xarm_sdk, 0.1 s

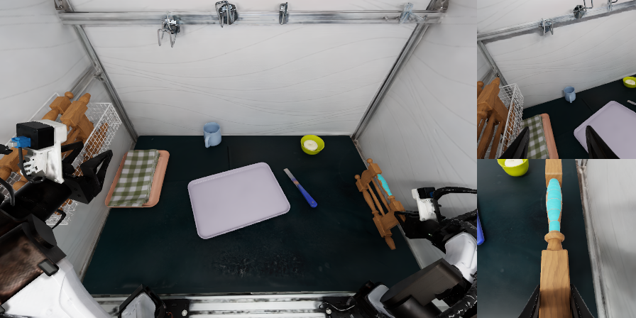R 237 -477 152, 76 3 -65, 3 -100 -1, 26. L 225 341 483, 97 -22 -13, -24 -95 -18, 57. Camera -58 59 795, 64 -1 -77, -2 -100 0
right.set_servo_cartesian([236.8, -476.8, 152.0, -179.0, -49.1, 0.9])
right.set_gripper_position(236)
left.set_servo_cartesian([225.2, 341.0, 482.9, -127.0, -77.2, -66.7])
left.set_gripper_position(518)

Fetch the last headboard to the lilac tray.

right.set_servo_cartesian([247.0, -460.8, 206.9, -180.1, -55.2, 6.0])
right.set_gripper_position(0)
left.set_servo_cartesian([235.1, 325.0, 468.3, -130.3, -77.4, -66.3])
left.set_gripper_position(528)
